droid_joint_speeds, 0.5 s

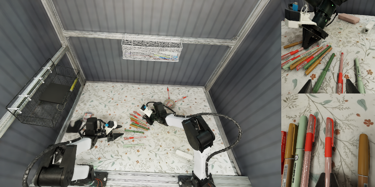R joints 28 120 67 4 -24 -24, 403 -1 13, 33 65 -68, 88 -47 -1, 8. L joints 0 80 19 23 68 36, 254 151 97, 30 -92 -25, -95 -31 0, 50. Camera -69 31 871, 63 0 -77, 4 -100 2

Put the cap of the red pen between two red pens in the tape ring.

[-0.23, -0.22, 0.31, -1.17, -0.49, -1.21, 1.00, -0.16, 0.32, 0.11, 0.68, -0.12, -0.37, 0.47]
